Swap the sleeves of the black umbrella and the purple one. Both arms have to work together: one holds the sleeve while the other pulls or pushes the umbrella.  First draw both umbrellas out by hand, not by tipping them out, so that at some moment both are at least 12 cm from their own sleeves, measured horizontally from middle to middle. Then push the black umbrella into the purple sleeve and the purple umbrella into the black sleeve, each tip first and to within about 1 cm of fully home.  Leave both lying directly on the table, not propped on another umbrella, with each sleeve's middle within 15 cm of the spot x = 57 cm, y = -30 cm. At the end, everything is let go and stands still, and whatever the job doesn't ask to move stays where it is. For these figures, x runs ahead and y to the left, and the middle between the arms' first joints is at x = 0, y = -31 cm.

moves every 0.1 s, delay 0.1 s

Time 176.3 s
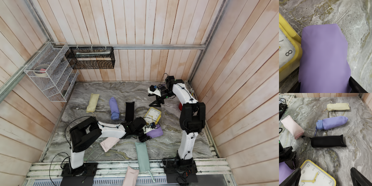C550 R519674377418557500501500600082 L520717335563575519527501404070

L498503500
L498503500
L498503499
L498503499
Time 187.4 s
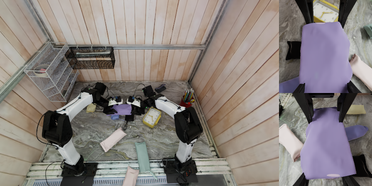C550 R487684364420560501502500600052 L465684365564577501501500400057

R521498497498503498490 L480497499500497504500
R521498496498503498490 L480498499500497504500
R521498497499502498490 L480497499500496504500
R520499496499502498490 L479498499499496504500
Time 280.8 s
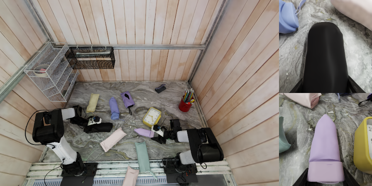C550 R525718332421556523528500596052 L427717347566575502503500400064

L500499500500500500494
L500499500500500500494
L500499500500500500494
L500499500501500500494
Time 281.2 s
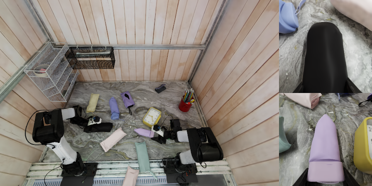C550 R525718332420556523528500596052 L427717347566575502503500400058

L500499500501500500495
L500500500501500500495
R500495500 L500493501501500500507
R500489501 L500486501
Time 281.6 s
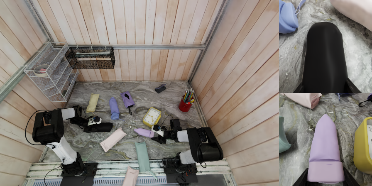C550 R525718332420556523527500596052 L427717347566575502503500400057

R500474501 L500469502
R500460502 L499453504
R498446504 L504442512502501500500
R495435505503499504490 L511439515
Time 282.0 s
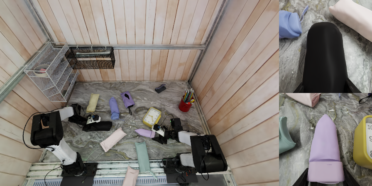C550 R527712331425562522529501596052 L427707349566575503503502400057

R493431505502498506490 L524444522498502498500
R492430503501498507490 L533448528497502497500
R487437510500495507490 L535455531496501496500
R482442517501492508490 L533464531495500496500
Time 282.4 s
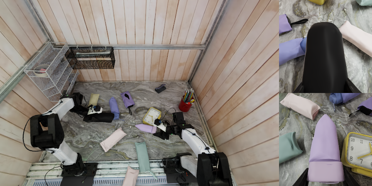C550 R527696333425563523530501596052 L436689358567574502495506400057

R474452533503487509490 L527480524493498497500
R469460546504485510490 L523490518494498497500
R465464554506482511490 L520499511495497498500
R462462557508482513490 L519504509497497499500
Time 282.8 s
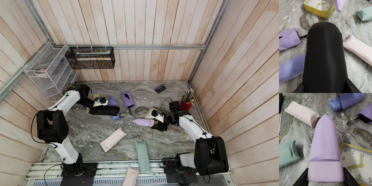C550 R522692345425565510519507598052 L445685363569573497494501400057

R463460552509482515490 L516503509499497499500
R464460545508483516490 L513502510500497499500
R467467531506486516490 L507502509500497499500
R468473521505488515490 L503502509500497499500
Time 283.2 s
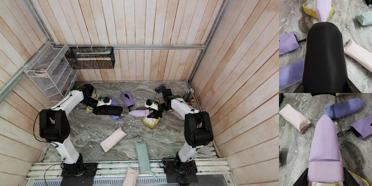C550 R515689363423564502505503600052 L449685364569572496494500400057

R469478509504491515490 L502502508
R468478505504494514490 L501502507
R471473504505496514490 L501502507
R473470505505497514490 L501502507
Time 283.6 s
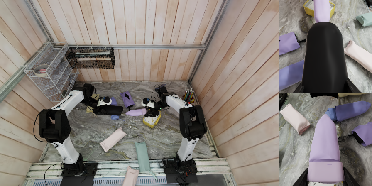C550 R510692364423563496498504600052 L449685364569572497495500400057

R479471506504498514490 L501502506
R483471506503499514490 L501501505
R485472506503499514490 L501500503
R485472505503499513490
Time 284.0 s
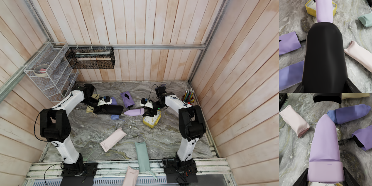C550 R508691364422563497499504600052 L450686366569572497497500400057

R486472504503498513490
R486472504503498513490
R487473503503498513490
R488475502503498511490
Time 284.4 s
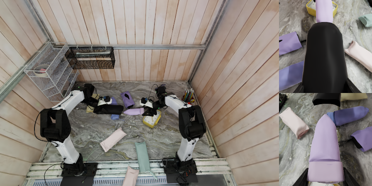C550 R507690365421561497499503600052 L450685366569572498497500400057

R490478501503498509490
R493482500502498507490
R497487499502498505490
R499492499501499503490
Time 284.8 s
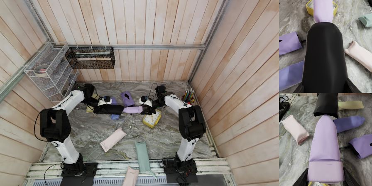C550 R504686366416554497497502600052 L450685366569572498497500400057

R501496499
R502499500
R502501500
R502502500
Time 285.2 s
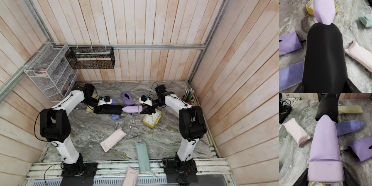C550 R504685365415553497497501600052 L450685366569572498497500400057

R502502500
R502501500
R501501500
hold
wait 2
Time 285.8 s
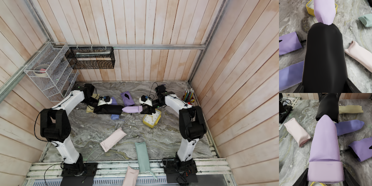C550 R504685365415553496496501600052 L450685366569572498497500400057

R499502502503501499490 L499499500
R497502504505503499490 L499498500498501500500
R496502505505503499490 L500499500
R496505502503503498490 L501500499
R496509500 L502502497
R496512498499502497490 L503501497
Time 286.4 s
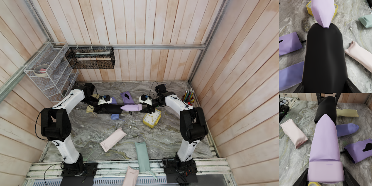C550 R503682367414552501498495600052 L450685366569572497497499400057

R497512498498502497490 L503501498
R497511498498501497490 L503501498
R499510499499501497490 L502501499
R499510499499501497490
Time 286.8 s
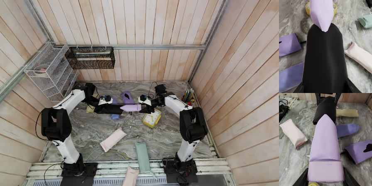C550 R502682366414552500498495600052 L451685366569572496495499400057

R500510499499502497490
R500510499499502497490
R500510499
R500507499
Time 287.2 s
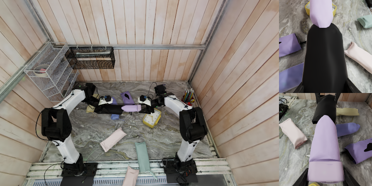C550 R502684366416553501499496600052 L451685366569572496495499400057

R500503500
hold
hold
hold
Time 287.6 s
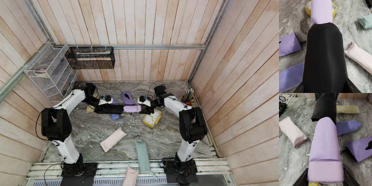C550 R502685366416554502499496600052 L451685366569572496496498400057

hold
R500499499 L500502500
R499497500 L501503501
R499497499 L501503501
R498497499 L501503501
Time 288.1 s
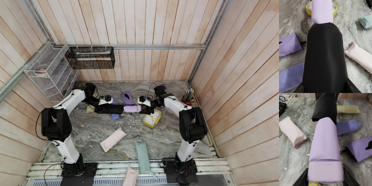C550 R502685366416554501499496600052 L451685366569572496496499400057

R499497500 L501503500
R499498500 L501502500
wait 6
R499498501 L501500499
R497498502 L503500499
R496498501 L504500499
